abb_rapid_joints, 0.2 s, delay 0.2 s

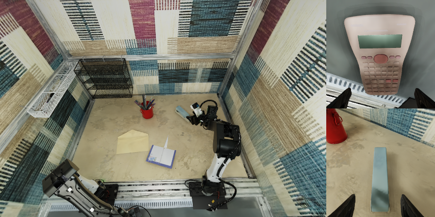R joints -9 105 55 10 -41 -29, 459 -270 86, 67 56 -49, 63 -78 -1, 64. L joints -126 86 54 -59 0 28, -141 109 60, 0 0 -100, -44 90 0, 92. Camera -132 -74 906, 63 1 -78, -2 -100 -2
T_ROB_R: MoveAbsJ [-9.1,105.4,55.3,10.1,-41.2,-29.3], vmax, fine, tool0;
T_ROB_R: g_MoveTo 64.0;
T_ROB_L: MoveAbsJ [-126.4,86.0,54.3,-58.7,-0.4,27.8], vmax, fine, tool0;
T_ROB_L: g_MoveTo 91.9;

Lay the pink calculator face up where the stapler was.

T_ROB_R: MoveAbsJ [-9.2,103.8,56.6,8.4,-42.5,-29.4], vmax, fine, tool0;
T_ROB_R: g_MoveTo 64.8;
T_ROB_L: g_MoveTo 92.7;
